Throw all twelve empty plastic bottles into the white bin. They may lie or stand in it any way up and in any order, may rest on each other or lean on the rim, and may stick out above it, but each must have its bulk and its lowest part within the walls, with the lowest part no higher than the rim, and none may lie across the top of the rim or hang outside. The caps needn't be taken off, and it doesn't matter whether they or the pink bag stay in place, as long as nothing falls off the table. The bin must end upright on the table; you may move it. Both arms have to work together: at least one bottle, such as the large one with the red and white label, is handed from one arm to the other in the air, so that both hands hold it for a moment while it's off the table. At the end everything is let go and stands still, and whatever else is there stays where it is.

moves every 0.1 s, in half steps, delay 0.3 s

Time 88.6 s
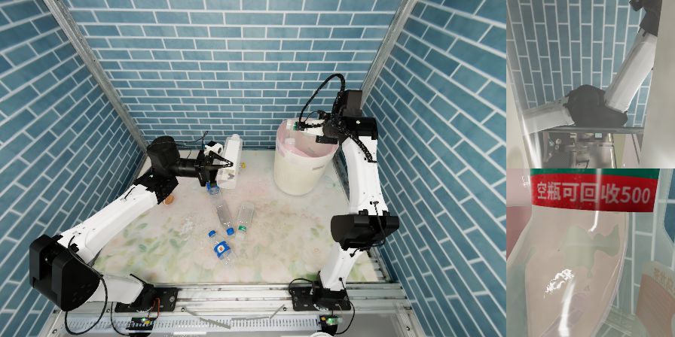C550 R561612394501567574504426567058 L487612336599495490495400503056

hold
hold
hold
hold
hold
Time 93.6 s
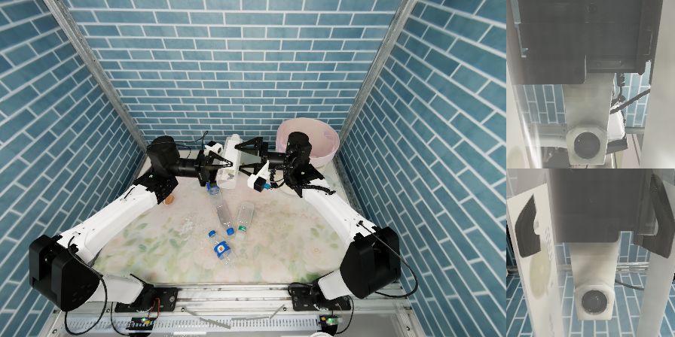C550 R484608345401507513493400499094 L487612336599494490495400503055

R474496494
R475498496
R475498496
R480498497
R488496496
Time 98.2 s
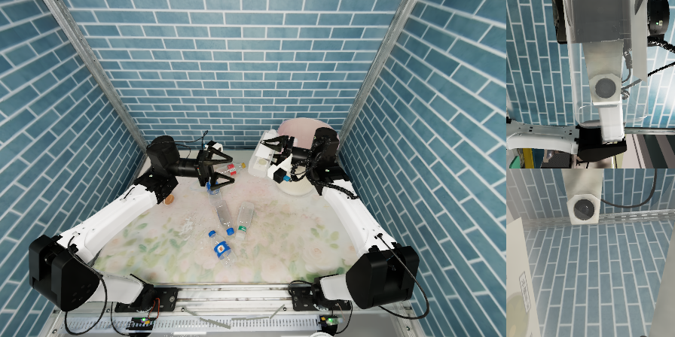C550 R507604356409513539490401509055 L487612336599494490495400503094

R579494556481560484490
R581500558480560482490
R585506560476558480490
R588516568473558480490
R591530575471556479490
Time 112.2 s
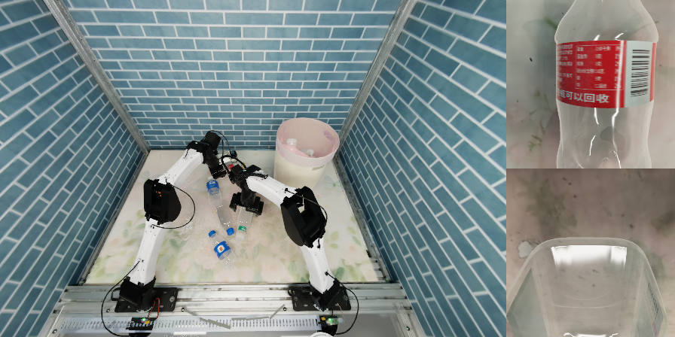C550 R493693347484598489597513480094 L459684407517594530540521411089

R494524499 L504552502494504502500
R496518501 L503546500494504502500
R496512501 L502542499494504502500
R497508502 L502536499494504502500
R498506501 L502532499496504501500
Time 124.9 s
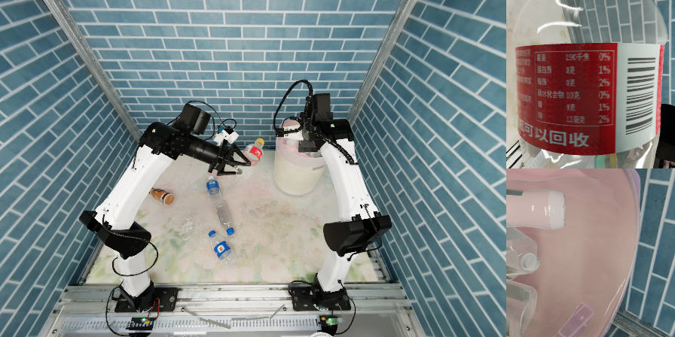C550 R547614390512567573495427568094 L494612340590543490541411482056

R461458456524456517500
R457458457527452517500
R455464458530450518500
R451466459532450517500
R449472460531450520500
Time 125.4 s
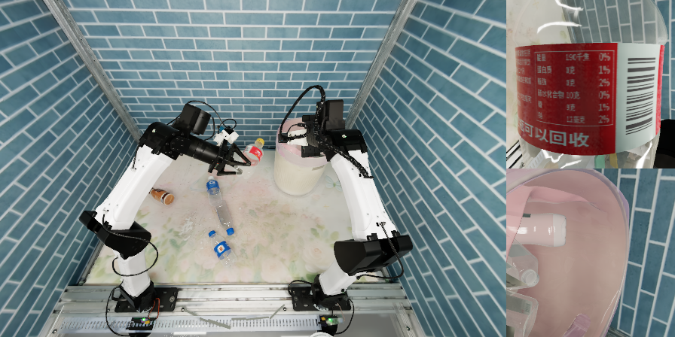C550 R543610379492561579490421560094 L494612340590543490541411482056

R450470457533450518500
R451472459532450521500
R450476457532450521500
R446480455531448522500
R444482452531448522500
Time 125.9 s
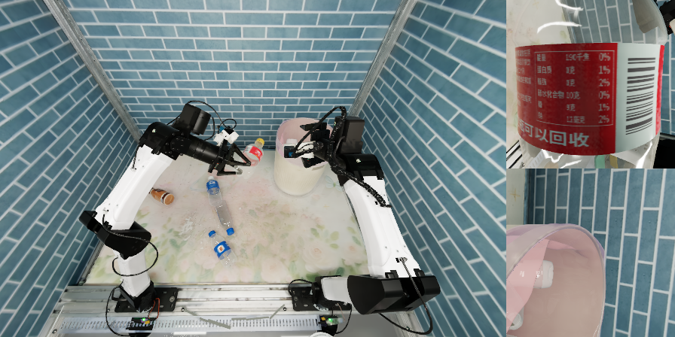C550 R538607369467547582487412545094 L494612340590543490541411482056

R440482447531446520500
R438482444530448518500
R435484440529446516500
R434490439528448515500
R425496443525448511500
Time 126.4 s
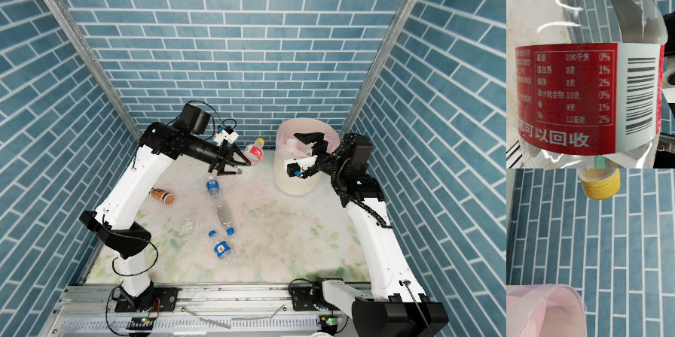C550 R530606357439528575488404526094 L494612340590543490541411482056

R416500447524450510500
R425498460517460507500
R424498480513472505500
R420496501511480505500
R410504515505484504500
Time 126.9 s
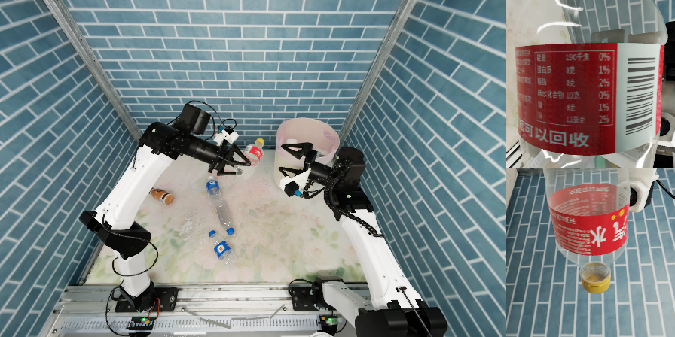C550 R518607346418512556491401508094 L494612340590543490541411482056

R435512526500492503500
R448508534
R455496537500506503500
R449494536501506502500
R457492536500506503500
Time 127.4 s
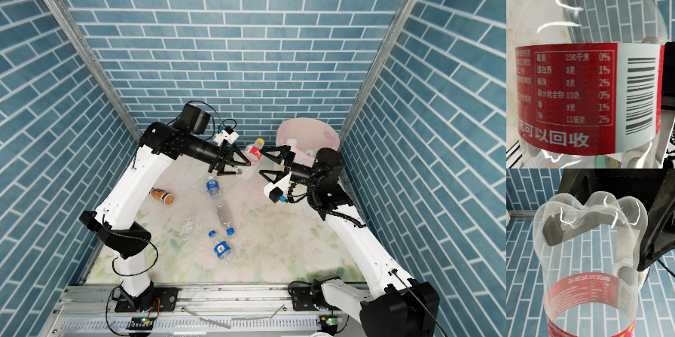C550 R503608342410508542492400500094 L494612340590543490541411482056

R466492534498508501500
R472492530498508501500
R474492526498506501500
R476496525
R477498526
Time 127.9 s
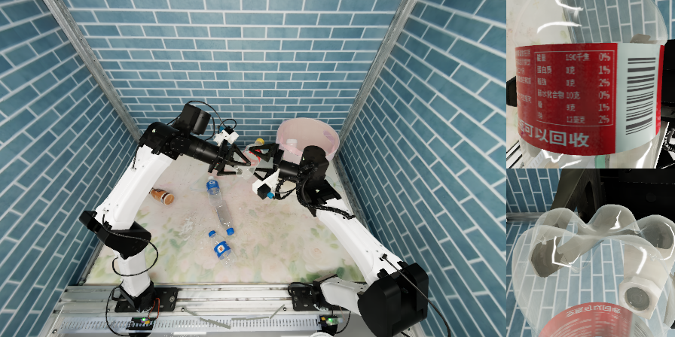C550 R494608346410507542492400500094 L494612340590543490541411482056

R476498525
R475498523
R481496521
R487496519
R491494519
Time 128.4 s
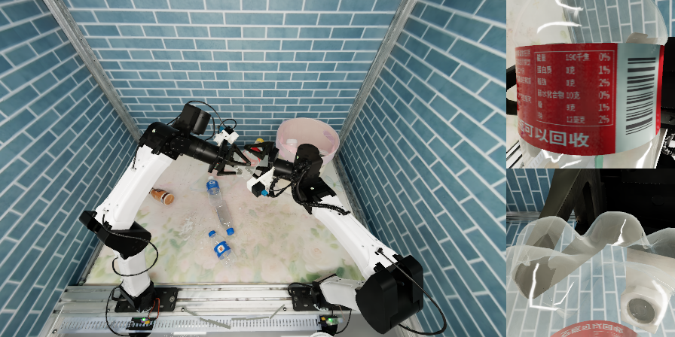C550 R491608347410507542492400500094 L494612340590543490541411482056

R490494517
R492494516
R492496516
R492500513
R496500508
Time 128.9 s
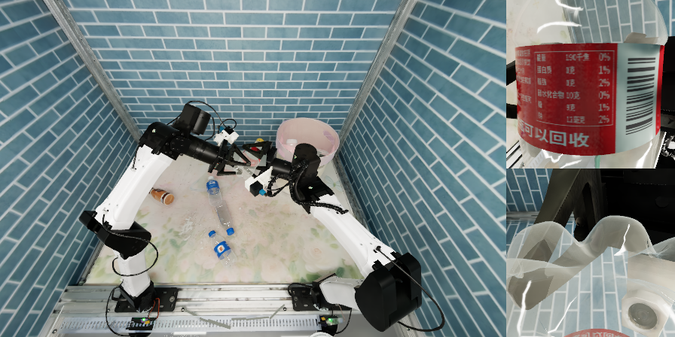C550 R490608348410507543492400500094 L494612340590543490541411482056

R498500504
hold
hold
hold
R500500500502500499460
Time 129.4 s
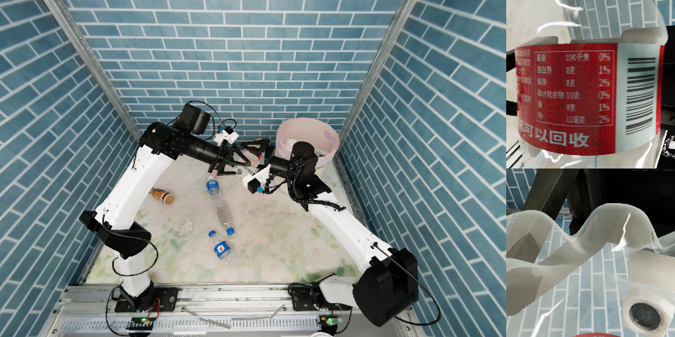C550 R489608350411507544492400501094 L494612340590543490541411482056

R499500498502500499460
R499500498502500499461
R500502500500500500480
R500502500500500500481
R500502500500500500482
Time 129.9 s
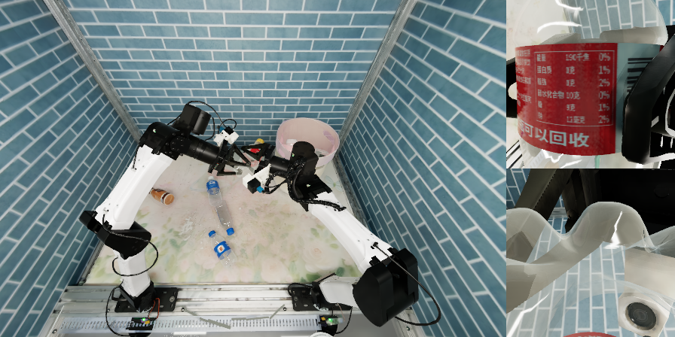C550 R489607350411507544493400500057 L494612340589543490541411482056

R500502500500500500482
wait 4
L502498499502500499540
L502498499502500499540
L500498500500500500527
L499496498
L499494498
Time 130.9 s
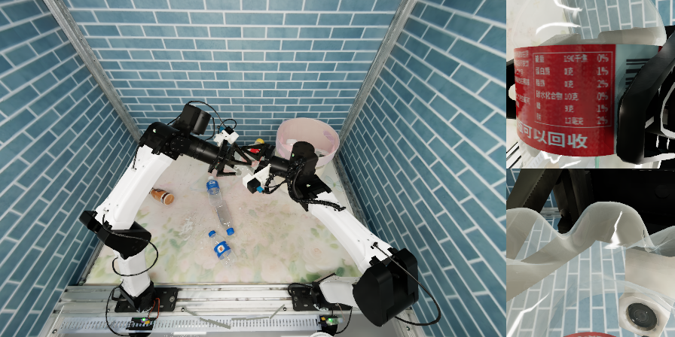C550 R489607350411507544493400500057 L494612340589543490541411482080

L499496498
R523510494 L499496498
R546514489
R572518488496504498490
R592504484499508498490
R591496479499506498490
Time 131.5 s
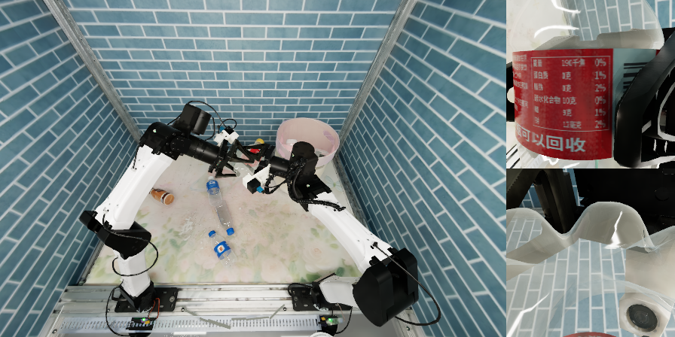C550 R490609350411507545492400501057 L494612341590543490541411482094

R585496491495512496490
R580498509488516494490
R570500516484518494490
R567484528484524494490
R564470538485528493490
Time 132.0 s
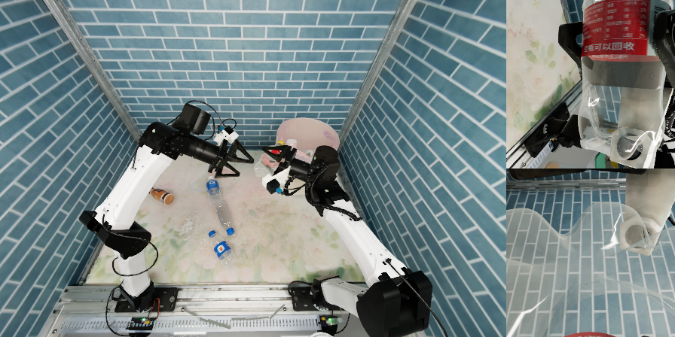C550 R507609351416508554492400502057 L494612340590543490541411482094

R552472534487524495490
R556484548481530491490
R561496558476536490490
R551498547479530491490
R557500545477532489490
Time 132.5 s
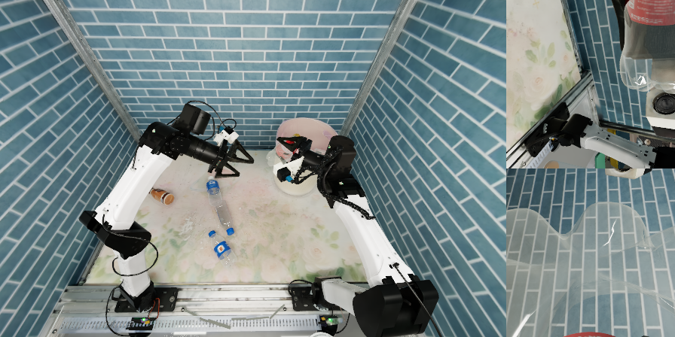C550 R518604358425514565490401510057 L494612340590543490541411482094

R561506548476536487490
R571508558472542485490
R577516560471544484490
R581528558468546483490
R582536557468546483490
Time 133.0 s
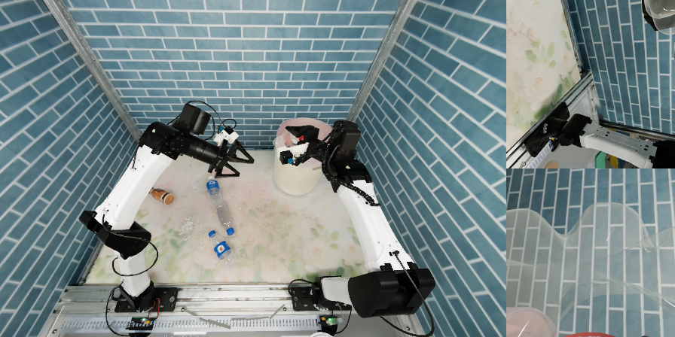C550 R527601372442526577488404524057 L494612340590543490541411482094

R578542555467546484490
R577544556467546484490
R572542552470544485490
R566540544472542488490
R555536529476536490490
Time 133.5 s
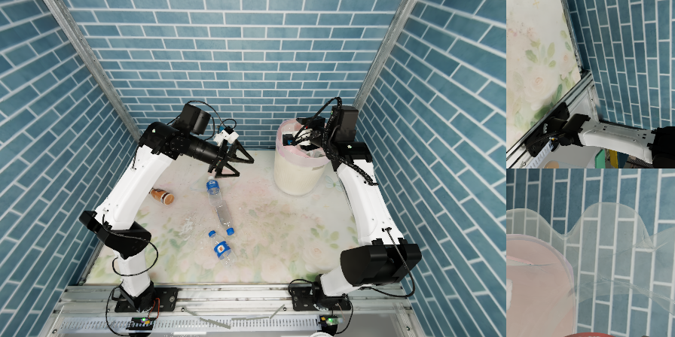C550 R539605386468544584487410542057 L494612340590543490541411482094

R548530522480530492490
R540524515484526494490
R532518514487522495490
R526516509488518496490
R519512506490514497490
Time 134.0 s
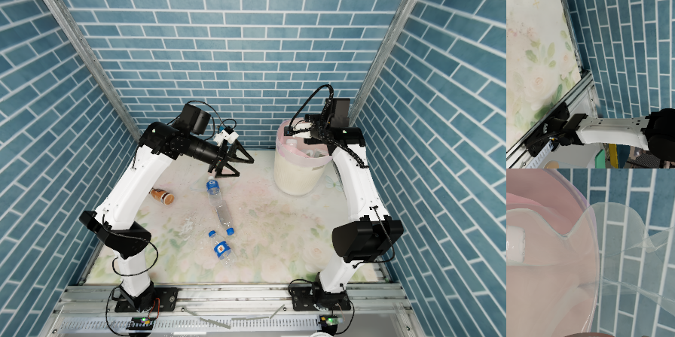C550 R548611396489555582491417555057 L494612340590543490541411482094

R515512504490512497490
R512512506492512499490
R510510507492512499490
R509510506492510499490
R507506500493506500490
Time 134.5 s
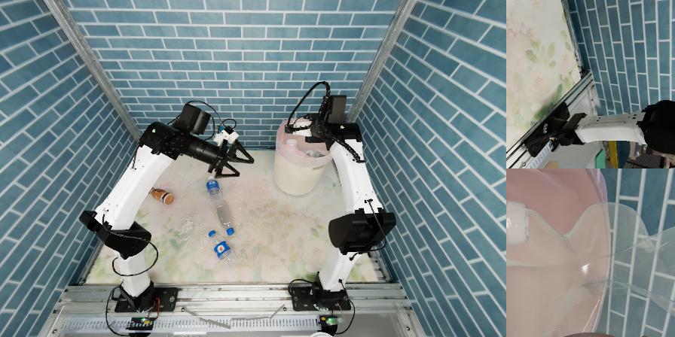C550 R552614399498559580493420559057 L494612340590543490541411482094

R505506497496504501490
R503504493
R501502494
R501502494
R501502494
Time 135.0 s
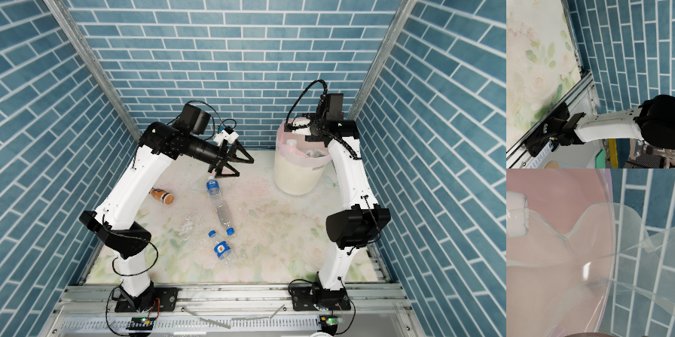C550 R553615401502561579494421561057 L494612340590543490541411482094

R498502494
R499502496
R499500496
hold
hold
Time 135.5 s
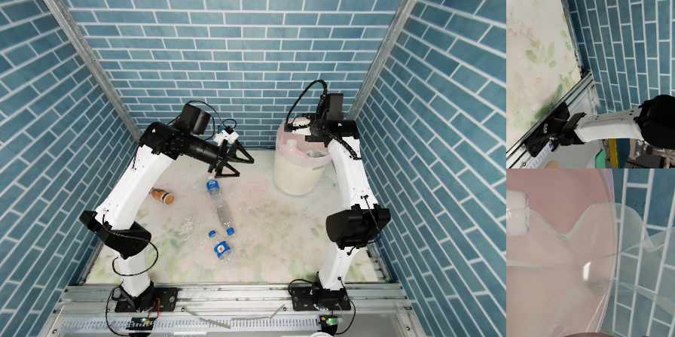C550 R553615401502562579495421562057 L494612340590543490541411482094

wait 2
R499496498
R499496498
R500496500
hold
R500496500
hold
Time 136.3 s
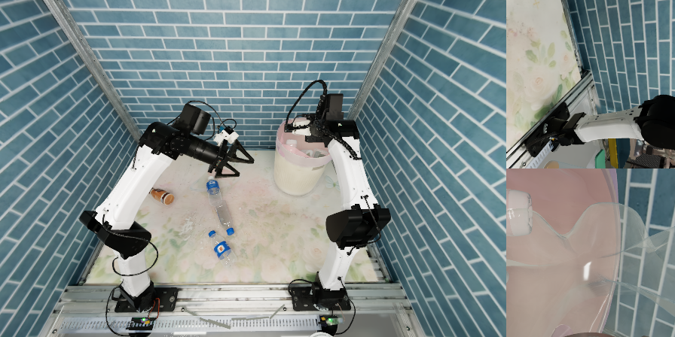C550 R553616400502562578495422562057 L494612340590543490541411482094

R502496499
hold
hold
hold
hold
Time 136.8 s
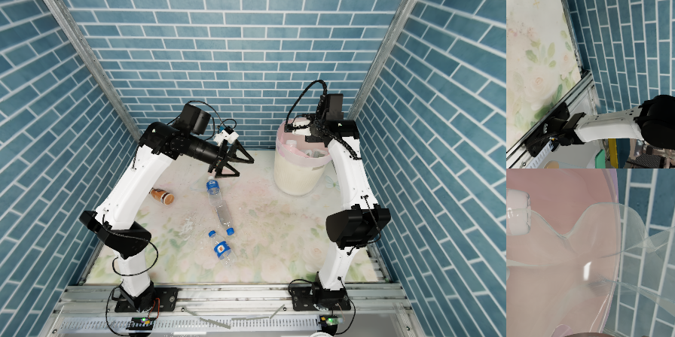C550 R553616400502562578495422562057 L494612340590543490541411482094

hold
hold
hold
hold
R500496500500500500539
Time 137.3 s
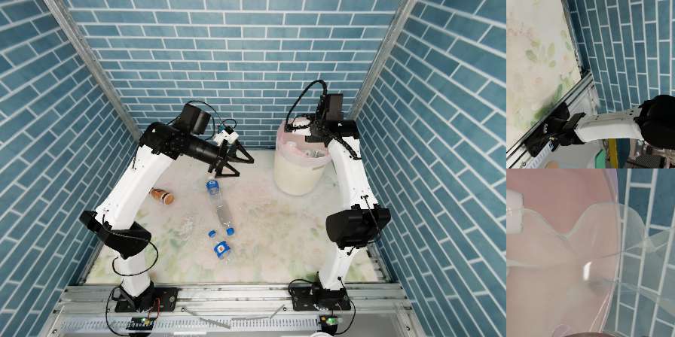C550 R553616400502562578495422562057 L494612340590543490541411482094

R500496500500500500539
R500496500500500500528
hold
hold
R500504500
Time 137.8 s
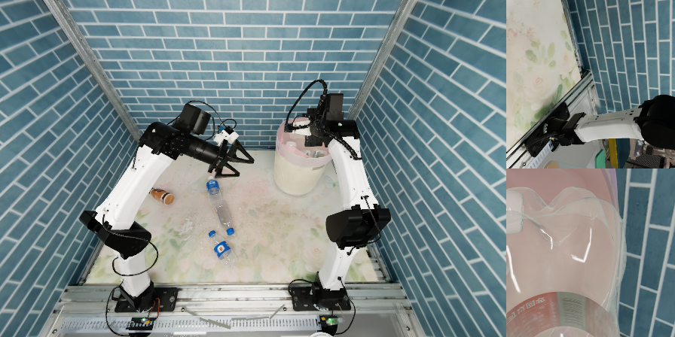C550 R553615400502562578495422562094 L494612340590543490541411482094

R500506500
R486490488499502506500 L486508505496494505500
R473472475501506512500 L470518509493488510500
R456460455498510518500 L455530512489482515500
R445452441499514523500 L439536511487476519500
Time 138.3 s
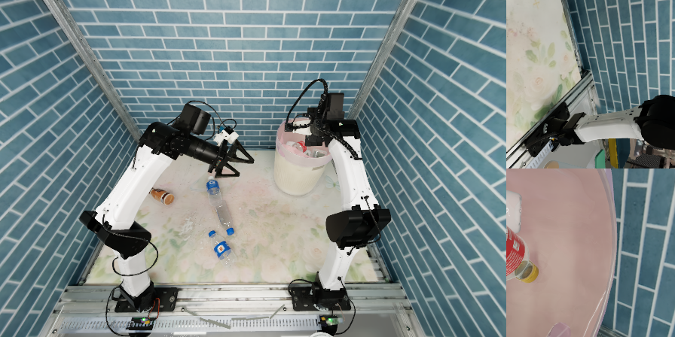C550 R553614400502562578496422562094 L494612340589543490541411482094

R445452429497516527500 L430528508488474521500
R467466443497516520500 L445504495495480513500
R469480443492518520500 L444500493496482512500
R464498439486520522500 L439512494492480516500
R450506430483522524500 L430522501490476520500
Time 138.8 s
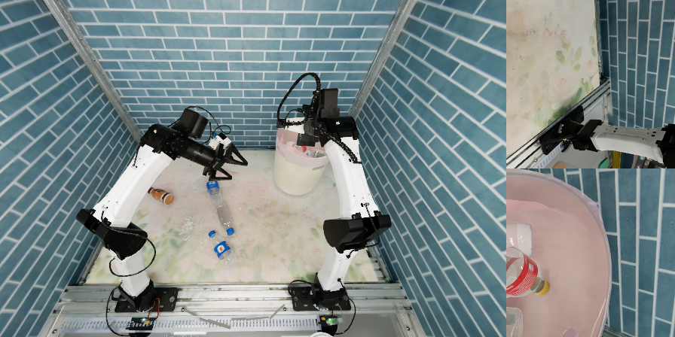C550 R542606391498562578508422562094 L486621344585553497553415496094

R442514426480524524500 L424530503488472521500
R448520427480526524500 L422532501486472522500
R454526432479528522500 L423530498488474521500
R456542438477528519500 L424526500488474521500
R455554444474528519500 L423530498488474521500
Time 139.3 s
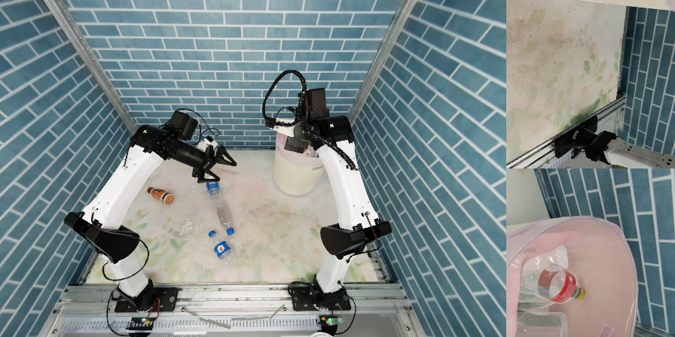C550 R532605381497568573521429567094 L476626346579561503561421508094

R452560446473526517500 L422530497486474522500
R473550463478522511500 L441518493492480516500
R470556468478522511500 L441516493492480516500
R465566471477522509500 L437520491491480519500
R447580467473522510500 L425526495488476521500
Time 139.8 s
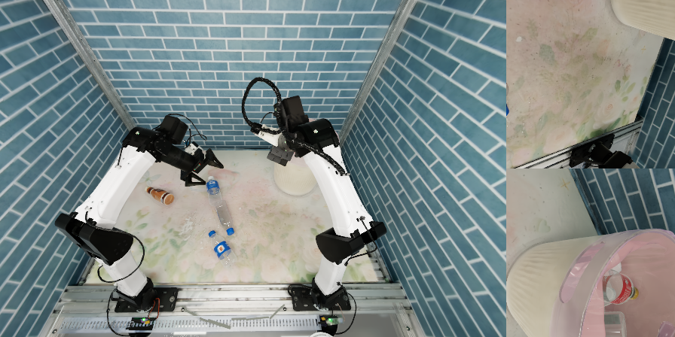C550 R519611370496577564538442572094 L461634349569572510568431526094

R459568477477518506500 L440518491492480516500
R460572482476520505500 L440520491490480517500
R458582483473522504500 L437522491488480518500
R444592476471522504500 L425526495488476521500
R457578481475516503500 L440522491489480515500
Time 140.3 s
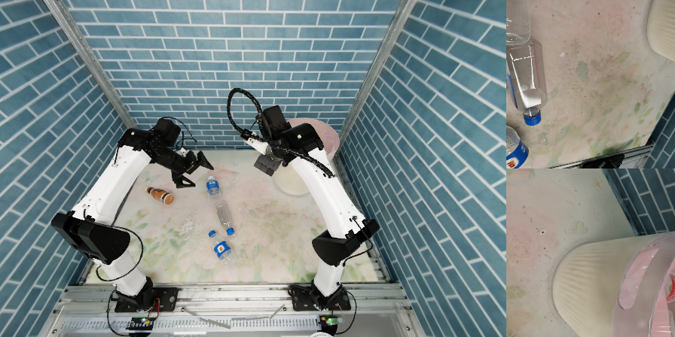C550 R512617365495582557548452573094 L452639350561578513570439537094

R459578480475518503500 L439528490487480516500
R458580479475520503500 L437528491486480518500
R443590472472522505500 L426534496485476520500
R455580478475516503500 L439526494487480516500
R457582477473518504500 L439536494484480519500
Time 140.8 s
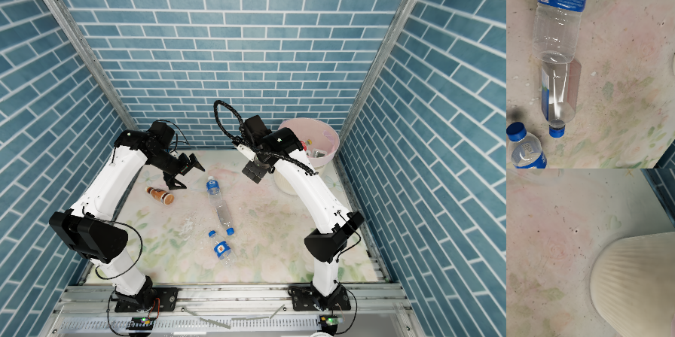C550 R502627361495588547559464573094 L441645352551585515570449550094

R454582474473520504500 L436542496482480520500
R440592467470520506500 L424552500479476522500
R452580470474514501500 L439544494480480517500
R455578471472518503500 L438544492478480518500
R455580468472520503500 L435542492480478519500
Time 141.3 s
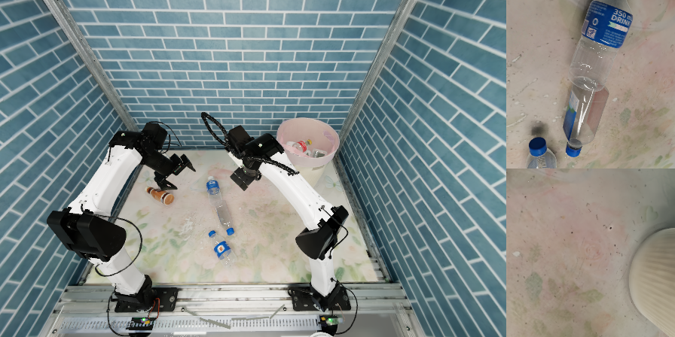C550 R493638358495593538567476570094 L429649354540590518567458561094

R444586463472522505500 L422548497479474522500
R455570468476516505500 L437538494481480518500
R457568467476518505500 L435540492481480518500
R454574466473522504500 L432542494480480519500
R444588463471524504500 L422546497479476522500
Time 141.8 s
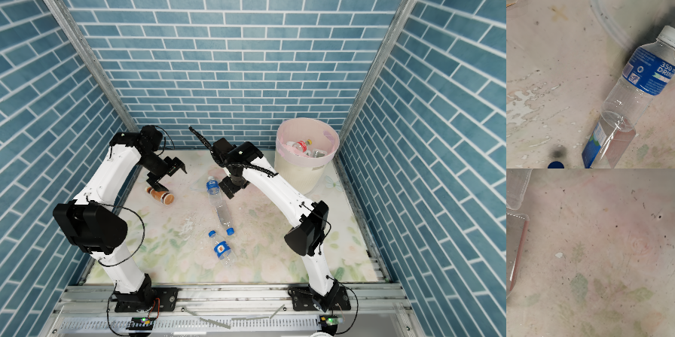C550 R484648354494596527574486566094 L419655356530594515563469571094

R454574466476518500500 L437536494483480517500
R462564468478518501500 L442526495486482518500
R469550470481518501500 L449518494490484517500
R470550472481516501500 L449520497489484515500
R473552473480514500500 L449522497489484515500
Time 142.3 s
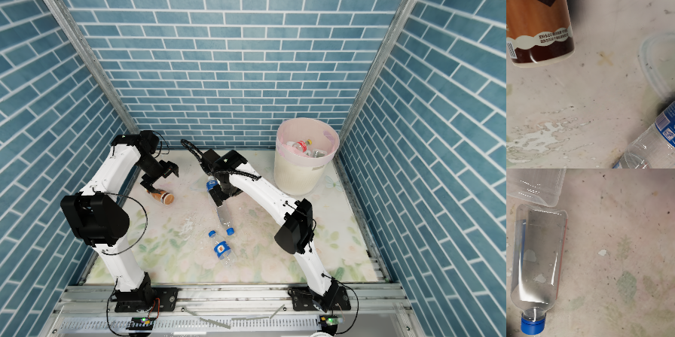C550 R475660349493598516582497557094 L408663357519598509556482581094

R479550473482512498500 L456518497489486513500
R483544476483510497500 L465512496491488511500
R487538478486508498500 L469506495493490510500
R488538479488506496500 L473504493493492510500
R488538479487506495500 L471506491493492510500
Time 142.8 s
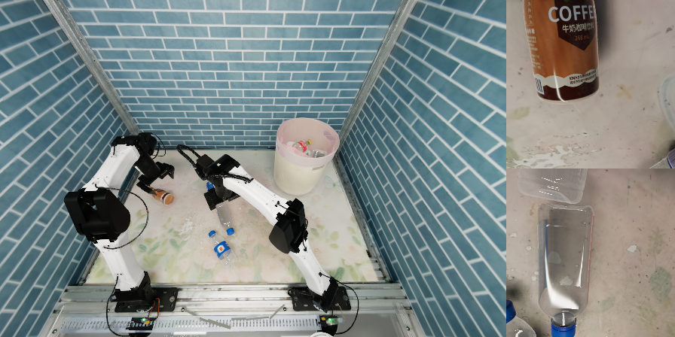C550 R471665346491599510587503550094 L401668358512599506550489586094

R487542482487504495500 L471506491493492510500
R487542482487504495500 L471508491491492509500
R494536482488502494500 L477504492493494507500
R498528484491502494500 L483502490495494506500
R500526486493500493500 L486498488493496505500
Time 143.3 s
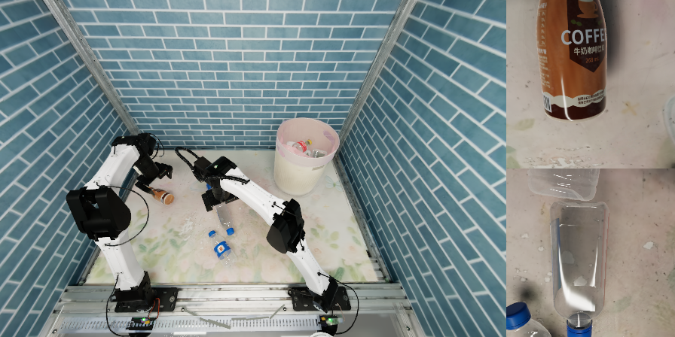C550 R469667345490599508588506547094 L399669359509599505548491587094

R501526487493500493500 L488496486493496505500
R501526487493500493500 L488496486493498505500
R502526489493498493500 L490496485493498505500
R502524489493498493500 L490498485493498505500
R501518492494498495500 L494500487494498502500
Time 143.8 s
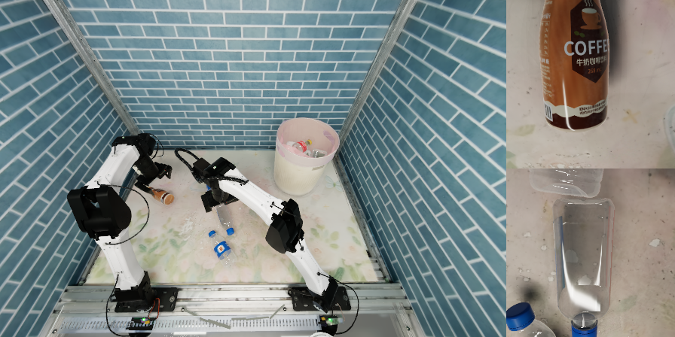C550 R468668344490599506589506545094 L397669359507600505546492588094

R503510493 L497500492
R502502496 L499500496
R502496499
R502496499
R500496500
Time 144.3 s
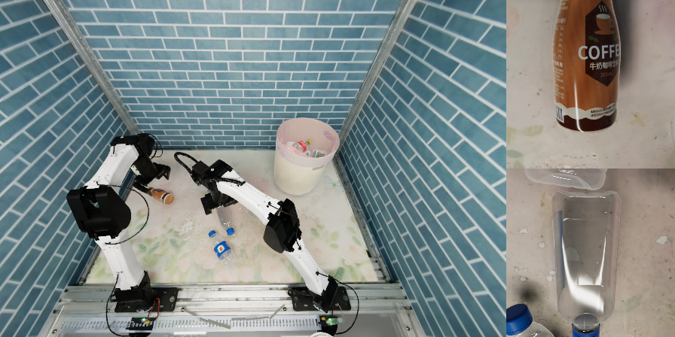C550 R468672343492600503589505546094 L396669358506600503546495589094

R501496502
R500496503
R500496503
R498496501
hold
hold
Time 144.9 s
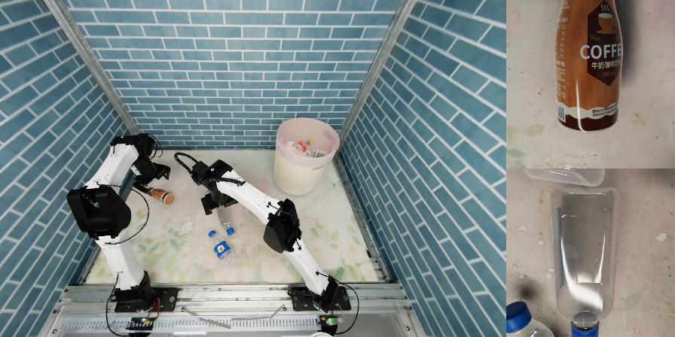C550 R468672343492600503589505546094 L396669358506600503546495589094

hold
R497520502500502500487 L499522498500502500492
R492540503500504500487 L496542498500504500492
R491570504500506500492 L495568496
R487582506501506502500 L492574503504504499500
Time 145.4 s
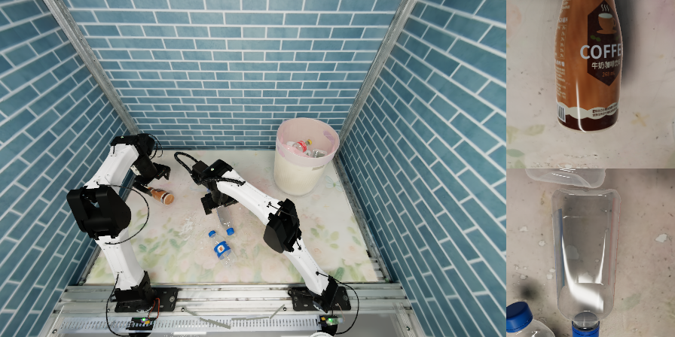C550 R468671343492600503589505546089 L396669358506600502546495589091

R484574509503506505500 L493566510510506500500
R480556514509506509500 L494554516513506501500
R482546513509506509500 L497542520513506501500
R485538510507504507500 L497532520513506501500
R488530511507504507500 L499528516510506500500
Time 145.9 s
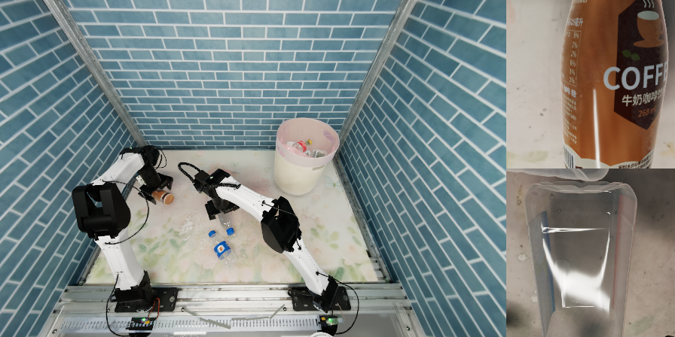C550 R468686343496600501590504544082 L395684354506600497546500589087

R491524509506504505500 L498526511507504500500
R495522506503504505500 L497522507506504501500
R496518505 L498522504
R498520504 L498522501
R501522502 L498522501
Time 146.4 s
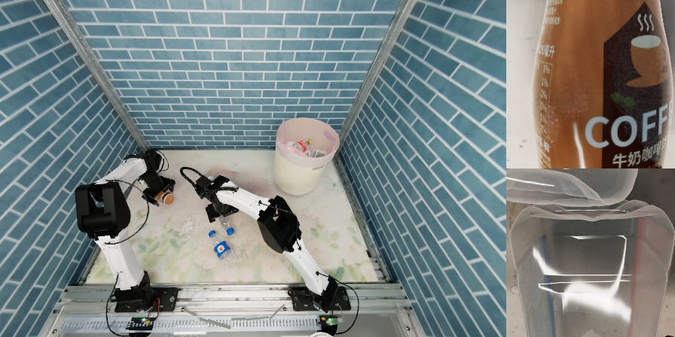C550 R467693344494600502590505544082 L395691356506600501546496589087

R501522502 L498522501
R501518502 L498520501
R501512502 L500516500
R503510500 L500512500
R504510499 L499510498
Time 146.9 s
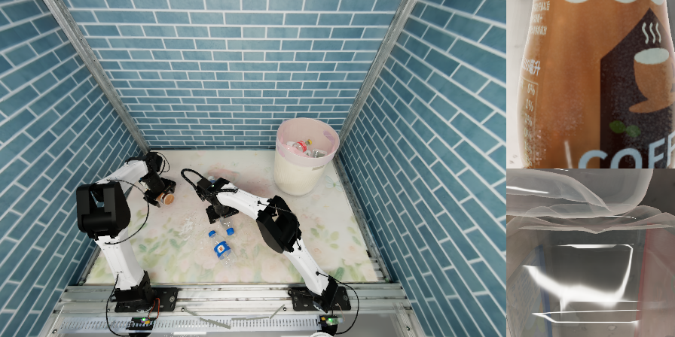C550 R466696344493600503590505544082 L395693356506600502546495588087

R504510499 L499510496
R504508499 L499510496
R504506499 L500508497
L499504498
hold
